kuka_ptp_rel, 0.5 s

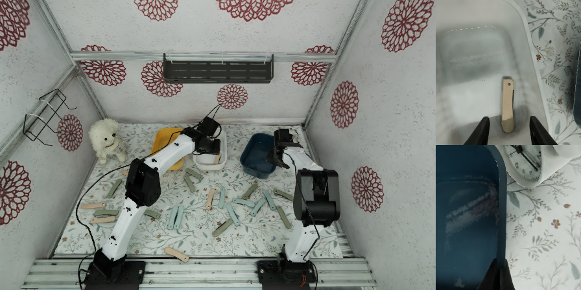R joints -2 106 74 -36 9 25, 435 -341 86, 44 -17 -88, -46 -89 -5, 5. L joints -35 143 132 -49 -3 -24, 494 -45 96, 43 -30 -85, -24 -95 21, 43. Camera -125 -53 879, 64 -1 -77, -1 -100 1

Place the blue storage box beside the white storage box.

R: PTP_REL {A1 -0.23, A2 8.83, A3 12.26, A4 -2.94, A5 -7.20, A6 -12.89}
R: GRIP(0.0)
L: PTP_REL {A1 -1.54, A2 -12.16, A3 -16.54, A4 -3.25, A5 -6.94, A6 -14.40}
L: GRIP(43.9)
